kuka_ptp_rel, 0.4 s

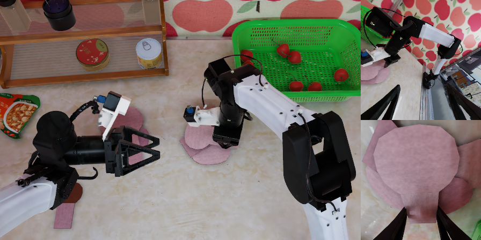R joints 24 132 105 -65 0 -52, 396 -124 23, -4 -1 -100, 97 -25 -4, 53. L joints -16 88 35 48 70 -45, 277 56 222, 5 -100 -3, -65 -5 76, 88. Camera 0 1 848, 48 0 -88, -1 -100 0

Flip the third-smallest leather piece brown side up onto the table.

R: PTP_REL {A1 -0.43, A2 -18.29, A3 -19.58, A4 15.21, A5 -10.37, A6 13.76}
R: GRIP(42.4)
L: PTP_REL {A1 -0.10, A2 -0.27, A3 0.29, A4 -1.06, A5 -0.05, A6 0.65}
L: GRIP(89.2)
